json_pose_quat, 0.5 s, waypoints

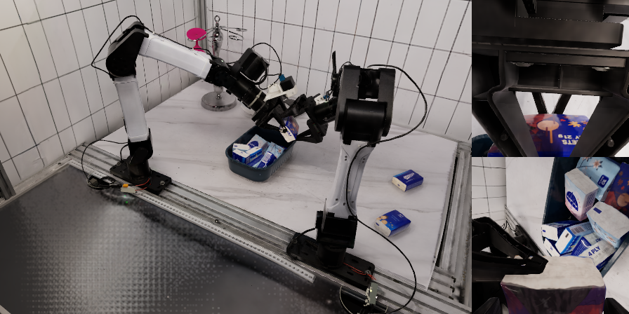R 255 -72 174, -15 81 -57, 15 -55 -82, 77. L 251 -54 182, 21 -79 -58, -97 -26 1, 63. Camera -589 -391 718, 69 41 -59, 52 -86 1
{"right": {"position": [0.255, -0.072, 0.174], "rotation": [0.461, -0.881, -0.104, 0.031], "gripper": 0.077}, "left": {"position": [0.251, -0.054, 0.182], "rotation": [0.282, 0.706, -0.539, 0.363], "gripper": 0.063}}

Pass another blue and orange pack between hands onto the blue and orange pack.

{"right": {"position": [0.256, -0.073, 0.173], "rotation": [0.458, -0.883, -0.103, 0.030], "gripper": 0.035}, "left": {"gripper": 0.057}}
